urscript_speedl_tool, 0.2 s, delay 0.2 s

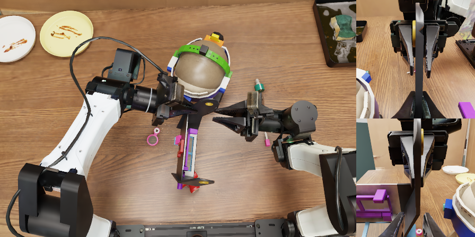R 79 688 245, -99 -5 10, 10 3 99, 18. L 15 669 255, 95 29 -10, -10 -2 -99, 5. Camera 888, -3 94 33, 100 3 0

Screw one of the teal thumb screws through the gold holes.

speedl(in_tool([0.008, 0.012, -0.029, -0.11, 0.02, 0.05]), a=5) # right
rq_move(205) # right
speedl(in_tool([0.058, -0.011, -0.018, 0.02, -0.14, -0.10]), a=5) # left
rq_move(255) # left
